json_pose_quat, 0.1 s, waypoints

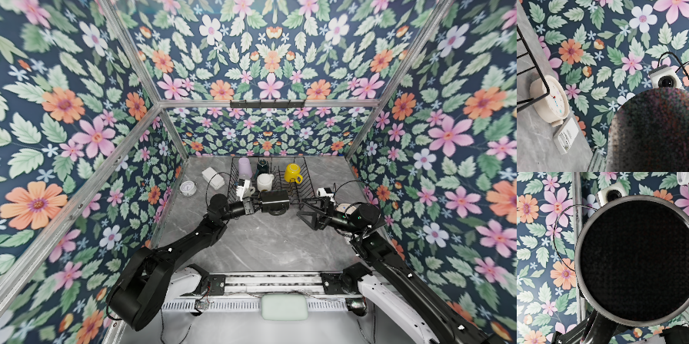R 201 -95 290, 37 93 -1, -2 -1 -100, 95. L 260 37 234, 29 -96 -1, -41 -13 91, 8. Camera -48 64 801, 63 0 -77, -1 -100 0
{"right": {"position": [0.201, -0.095, 0.290], "rotation": [0.691, -0.698, 0.138, -0.126], "gripper": 0.095}, "left": {"position": [0.260, 0.037, 0.234], "rotation": [0.658, 0.707, -0.051, 0.252], "gripper": 0.008}}

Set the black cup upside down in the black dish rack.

{"right": {"position": [0.201, -0.095, 0.291], "rotation": [0.689, -0.699, 0.139, -0.132]}, "left": {"position": [0.261, 0.037, 0.253], "rotation": [0.667, 0.687, -0.069, 0.279], "gripper": 0.000}}
